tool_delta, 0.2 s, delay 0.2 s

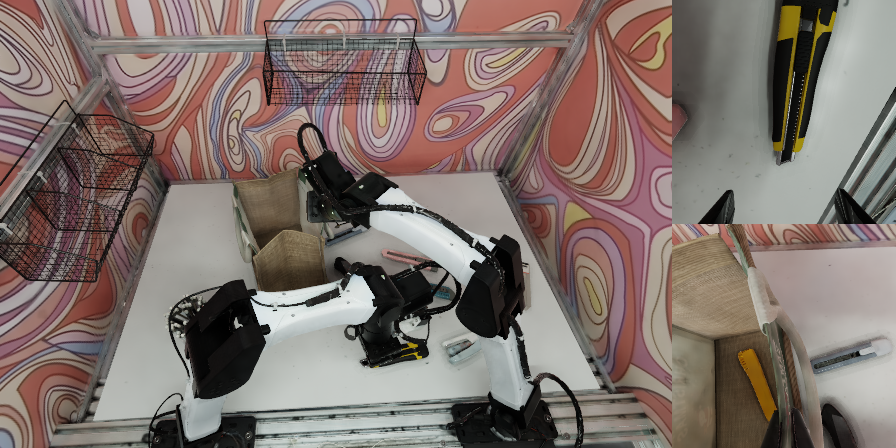R -32 608 535, -27 74 61, 96 20 18, 7. L 84 741 256, 7 100 -1, 34 -4 -94, 63. Camera 827, 0 78 62, 100 0 0

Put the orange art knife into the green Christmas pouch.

R500500500500500500494 L517508508503493512501
